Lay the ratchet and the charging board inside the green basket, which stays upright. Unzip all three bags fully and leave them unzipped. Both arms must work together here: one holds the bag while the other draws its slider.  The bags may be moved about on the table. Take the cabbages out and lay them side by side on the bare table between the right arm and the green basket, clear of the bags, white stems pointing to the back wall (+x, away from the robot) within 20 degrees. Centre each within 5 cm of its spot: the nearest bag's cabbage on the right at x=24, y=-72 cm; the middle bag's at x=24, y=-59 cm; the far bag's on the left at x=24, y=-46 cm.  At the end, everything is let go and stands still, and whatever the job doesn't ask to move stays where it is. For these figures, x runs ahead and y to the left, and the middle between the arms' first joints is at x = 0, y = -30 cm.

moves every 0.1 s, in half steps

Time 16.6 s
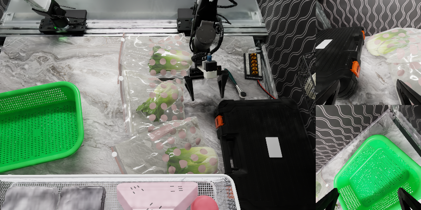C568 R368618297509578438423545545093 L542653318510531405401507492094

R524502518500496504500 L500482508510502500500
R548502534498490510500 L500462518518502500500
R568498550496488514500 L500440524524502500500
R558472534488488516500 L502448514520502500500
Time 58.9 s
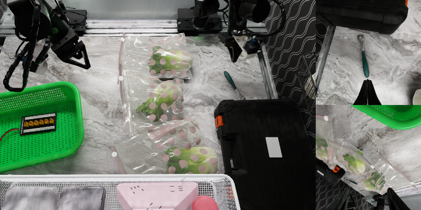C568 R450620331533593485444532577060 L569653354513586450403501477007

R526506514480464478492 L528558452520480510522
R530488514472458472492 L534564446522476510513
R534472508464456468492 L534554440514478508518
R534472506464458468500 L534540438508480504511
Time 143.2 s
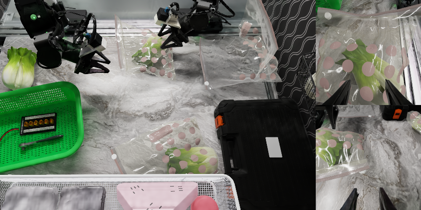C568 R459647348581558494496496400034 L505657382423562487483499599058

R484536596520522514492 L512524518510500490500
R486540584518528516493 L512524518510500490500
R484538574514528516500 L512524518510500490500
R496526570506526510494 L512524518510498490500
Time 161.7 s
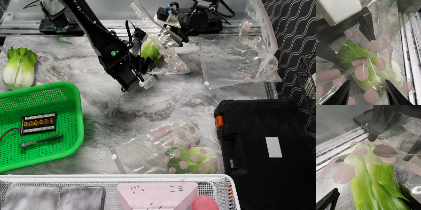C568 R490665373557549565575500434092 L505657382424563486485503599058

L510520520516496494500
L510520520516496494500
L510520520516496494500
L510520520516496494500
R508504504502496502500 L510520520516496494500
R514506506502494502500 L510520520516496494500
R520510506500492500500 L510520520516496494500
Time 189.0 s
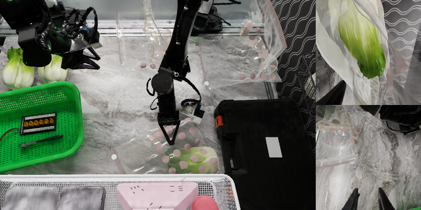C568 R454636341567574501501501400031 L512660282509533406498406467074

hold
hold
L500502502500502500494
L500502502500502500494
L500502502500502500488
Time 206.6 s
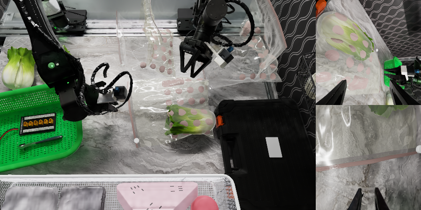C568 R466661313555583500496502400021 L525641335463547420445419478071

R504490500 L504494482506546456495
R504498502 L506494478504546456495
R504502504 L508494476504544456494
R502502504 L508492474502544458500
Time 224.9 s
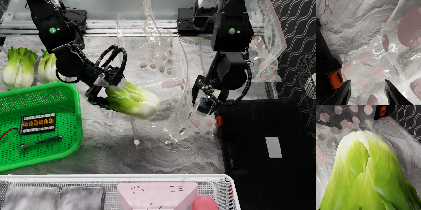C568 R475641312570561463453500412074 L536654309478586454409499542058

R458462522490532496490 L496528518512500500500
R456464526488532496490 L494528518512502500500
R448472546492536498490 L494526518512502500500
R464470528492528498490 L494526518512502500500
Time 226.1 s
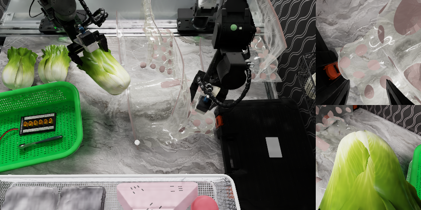C568 R455637340545560434419497442074 L536653314479591464409496542063

R452500528494546500490 L514408522490500502505
R448498528494546500490 L518390530484502502514
R446498526494548502490 L526386536484500502514
R446502534496548502490 L528392544486500504508
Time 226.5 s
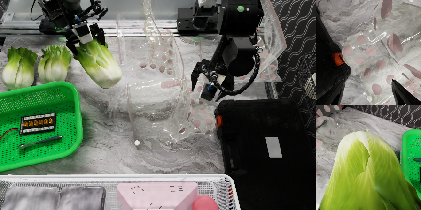C568 R450638348534559427410497456074 L539644320480591464409496542078

R444504538496550502490 L528388548486502504515
R438504538496552502490 L524390552486502504515
R438506536496550504490 L522394552486504504508
R430510544496558504490 L512414536486504506500
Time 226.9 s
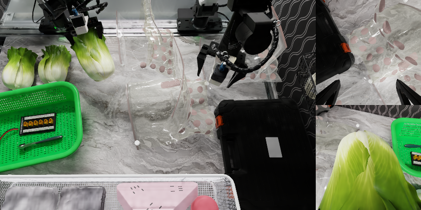C568 R446639356521559422404498472074 L544634327480591463409497541092

R422514550494564504490 L504436520488504506500
R432512536494554506490 L496452508488502506500
R438528526490556504490 L496458502488502504500
R446546522488558500490 L498456498486502504500
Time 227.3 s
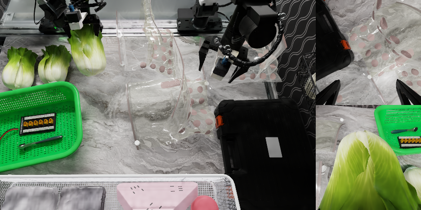C568 R440643364505561421400499493074 L544633330479591464409496542092

R460544518486548502490 L498456496486502504500
R462554510486538504490 L498458496486500504500
R466550496484528502490 L498466498488500502500
R474556492484522504490 L498482500494500502500
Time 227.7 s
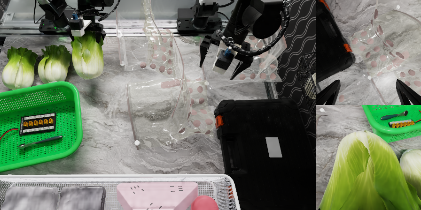C568 R438653367494562422400499507074 L544628329478589459410497543092

R484536490484514504490 L500496498
R492524488484510504490 L502504496
R492516486482506504490 L502506498
R488520488484506508490 L502506498
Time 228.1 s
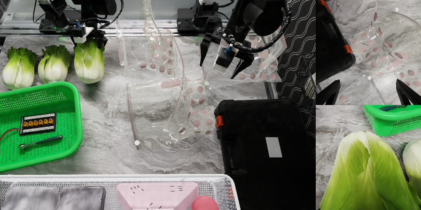C568 R436662368491562422401499511074 L543626329477588458410497543092

R486518488486504510490 L500506498
R488510488486504510490 L500506498
R488506488484504510490 L500506498
R486506488486504512490 L500506498
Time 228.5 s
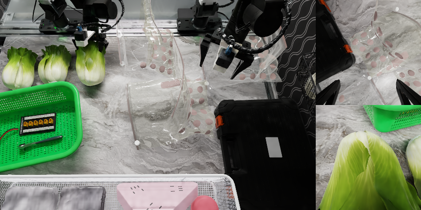C568 R437666368491562422401500511074 L543627329477588458410497543092

R482506490486504512490
R482504490486504512490
R482502490486504512490
R484498490486504512490
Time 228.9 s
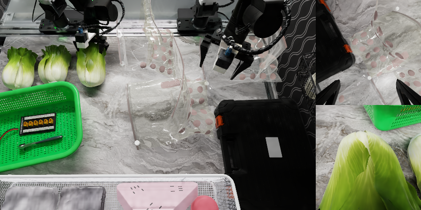C568 R436669368490561422401499512074 L543627329477588459410497543092

R482496492488504512490
R482496492490504512490
R482494494490504514490
R482494494490504514490
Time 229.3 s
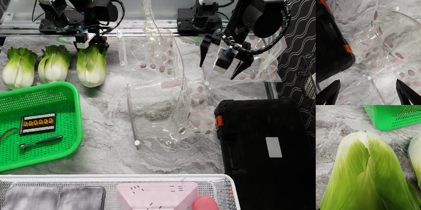C568 R437669367490561421401500512074 L543627329477588459410497543092

R482494494490504514490
R482494494490502512490
R486494494492502510490
R490494496494502506490
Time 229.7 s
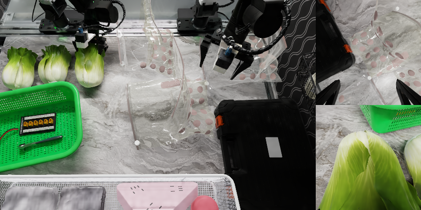C568 R435669367487558420401496513074 L543627329477588459410497543092

R494494498
R498496498
hold
hold
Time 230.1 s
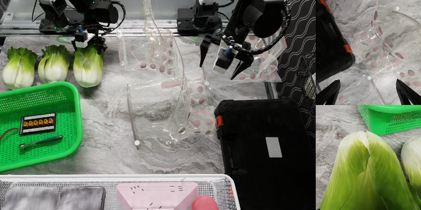C568 R434668367485557419401494514074 L543627329477588459410497543092

hold
hold
R502500500500500498520
R502500500500500500520
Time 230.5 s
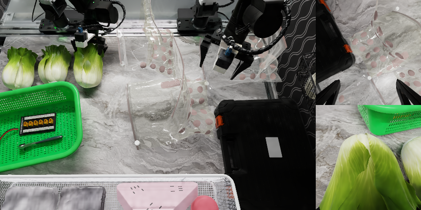C568 R434668367485556419401494514085 L543627329477588459410497543092

R502500500500500498514
hold
R504502502
R504502502
R504502502
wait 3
R488476514506498510500
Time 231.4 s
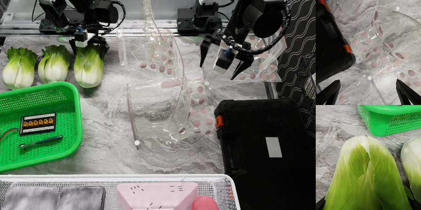C568 R434668367485556418401494514092 L544627329477588459410497543092

R474450526512498520500
R484424526516496518500
R492416522518494516500
R494416508524496516500
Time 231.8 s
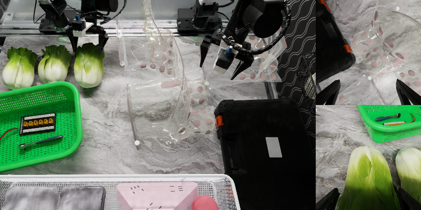C568 R436655368487558420401493512092 L544627329477588459410497543092

R496418498530496516500
R508406478526502506500
R516398464520504498500
R508434476516502500500
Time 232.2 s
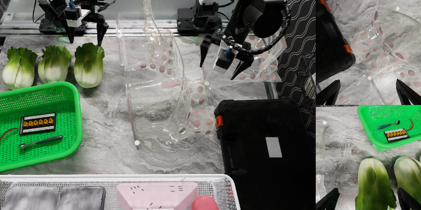C568 R441636363488564424401498514092 L544627329477588459410497543092

R498478492514498506500
R486514508514496512500
R486518508512496512500
R490514504508498508500
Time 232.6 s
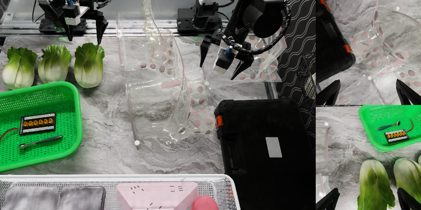C568 R441635363488567427401496513092 L544627329477588459410497543092

R490512502506498508500
R492510502504498506500
R494508502
R496506502
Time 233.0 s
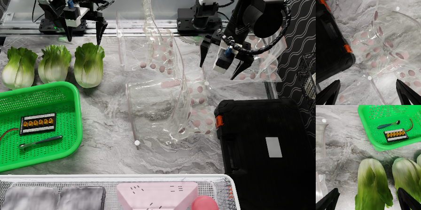C568 R440636363487568428401493512092 L544627329477588459410497543092

R496504500
hold
hold
hold
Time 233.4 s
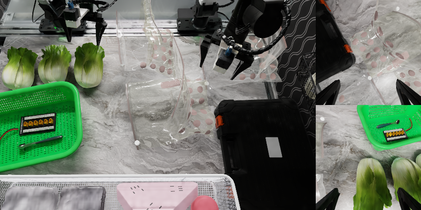C568 R440636363486568428401492512092 L544627329477588459410497543092

hold
hold
hold
hold
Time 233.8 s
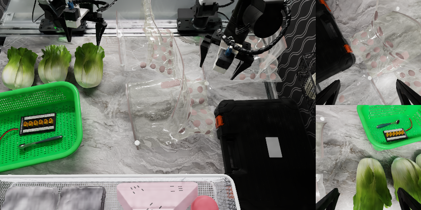C568 R440636363486568428401492512092 L544627329477588459410497543092

hold
hold
hold
hold
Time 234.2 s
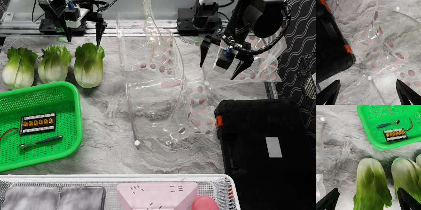C568 R440636363486568428401492512092 L544627329477588459410497543092

hold
hold
hold
hold
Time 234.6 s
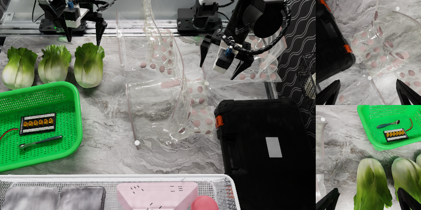C568 R440636363486568428401493512092 L544627329477588459410497543092

done
